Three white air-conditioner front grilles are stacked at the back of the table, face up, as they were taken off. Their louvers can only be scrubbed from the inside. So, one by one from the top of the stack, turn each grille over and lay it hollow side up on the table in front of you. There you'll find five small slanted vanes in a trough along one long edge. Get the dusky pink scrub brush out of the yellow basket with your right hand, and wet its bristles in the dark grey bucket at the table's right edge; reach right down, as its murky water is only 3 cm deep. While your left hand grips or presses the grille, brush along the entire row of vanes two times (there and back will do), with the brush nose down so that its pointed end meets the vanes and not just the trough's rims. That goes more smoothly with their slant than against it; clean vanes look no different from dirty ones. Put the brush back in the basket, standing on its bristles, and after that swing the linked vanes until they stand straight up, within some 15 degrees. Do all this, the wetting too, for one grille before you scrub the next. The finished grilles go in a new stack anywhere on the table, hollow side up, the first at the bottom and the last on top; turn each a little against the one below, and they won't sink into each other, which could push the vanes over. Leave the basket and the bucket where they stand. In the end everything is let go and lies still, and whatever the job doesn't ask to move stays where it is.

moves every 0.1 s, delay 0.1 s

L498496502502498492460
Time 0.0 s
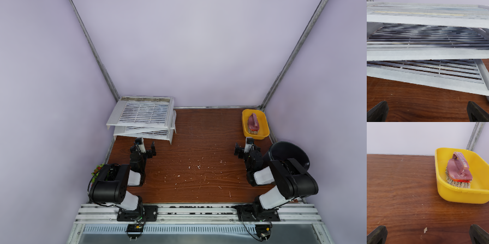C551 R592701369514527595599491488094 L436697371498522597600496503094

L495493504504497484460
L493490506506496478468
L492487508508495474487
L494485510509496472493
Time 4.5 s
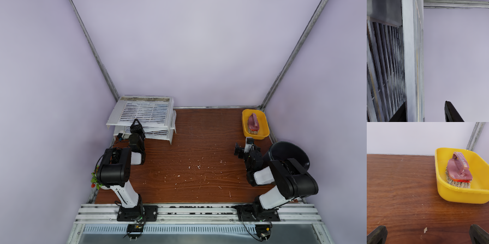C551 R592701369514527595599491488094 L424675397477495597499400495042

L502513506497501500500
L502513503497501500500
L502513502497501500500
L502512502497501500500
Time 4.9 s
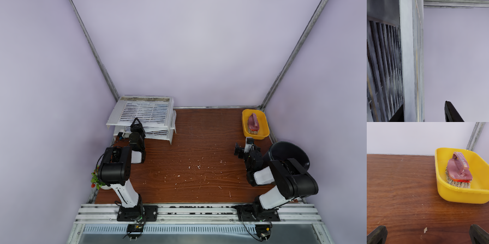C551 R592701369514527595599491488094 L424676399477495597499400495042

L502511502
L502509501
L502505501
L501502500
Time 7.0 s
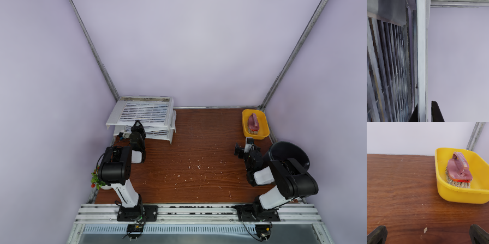C551 R592701369514527595599491488094 L424677399477501597499400500011

L500441496515500500490
L500444498517500499490
L500446498518500499490
L500446498518500499490
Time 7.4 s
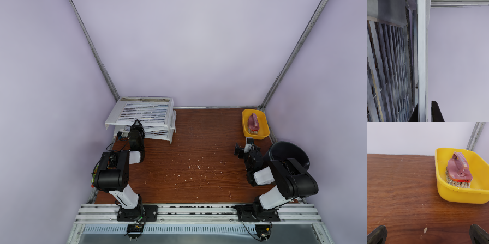C551 R592701369514527595599491488094 L424675398476503597499400503011

L500446498518500500490
L500447498518500500490
L500449498519500500490
L500451499519500500490
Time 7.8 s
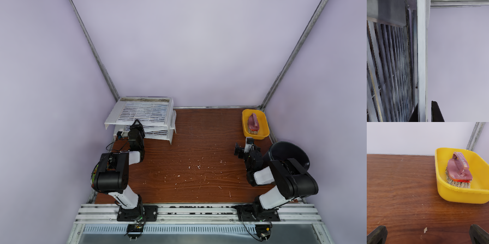C551 R592701369514527595599491488094 L424674398476504597499400504011

L500455499518500500490
L500460498516500500490
L500467497514500500490
L500474497512500500490
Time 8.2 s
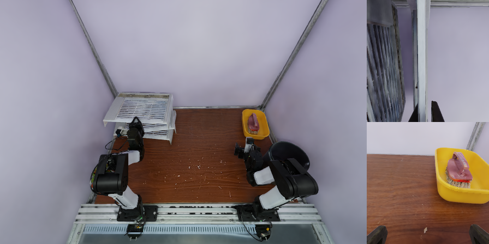C551 R592701369514527595599491488094 L424668398477498597499400497011

L500481498509500500490
L500486499507500500490
L500491499505500499490
L500495500
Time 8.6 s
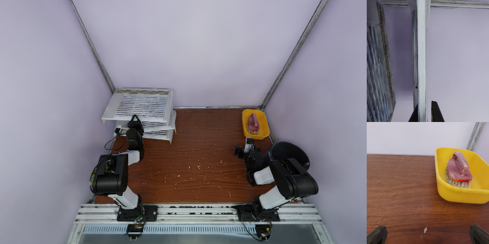C551 R592701369514527595599491488094 L424662398477489597499401489011

hold
L500502501
L500503501
L500504501
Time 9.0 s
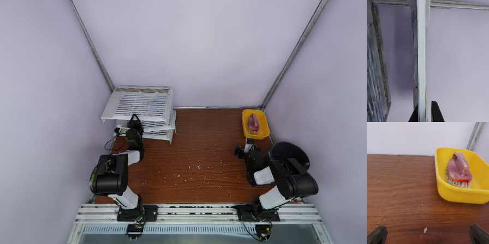C551 R592701369514527595599491488094 L424661398477488596499401487011

L500504501
L500503501
L500503501
L500503501
L500503501
R504494508499501501460 L507493494499499509490
R507488515497502502460 L513481488500498517490
R510479524496503502466 L518471482500498524490
R512475528495504503486 L520462476501498528490
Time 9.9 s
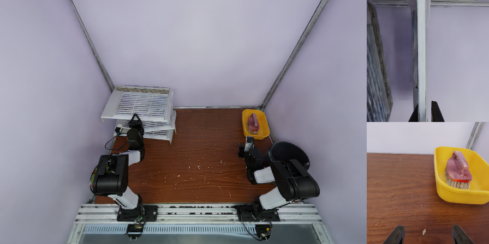C551 R593697373516527595599491486048 L427658397477486596508401487011

R514480529492504504492 L519460473501497530490
R515487529489504505500 L517468473499496530490
R519491530488504505500 L517480475496494531490
R521493530488504506500 L517490478492494532490
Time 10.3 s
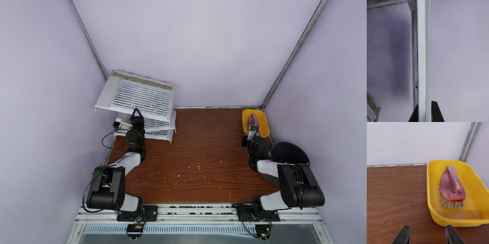C551 R598688384520531593598493482041 L434638389481469593533409476011

R524500531487504506500 L519497479490494532490
R525508531486504506500 L521500480489494533490
R526513530487504506500 L523503479490494533490
R528515529488504506500 L524505479490495534490
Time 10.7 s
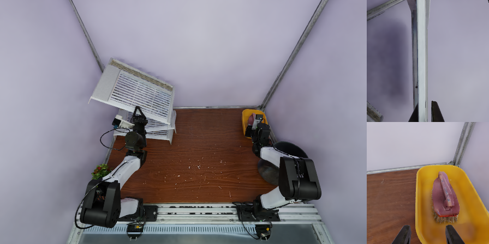C551 R606685394523539589597496477041 L440630382485464592554419477011

R529515528490504506500 L526509478490495534490
R530515528491504505500 L527512477490495535490
R519511519493502504500 L520518486490496527490
R519510520494502504500 L521522486489495528490
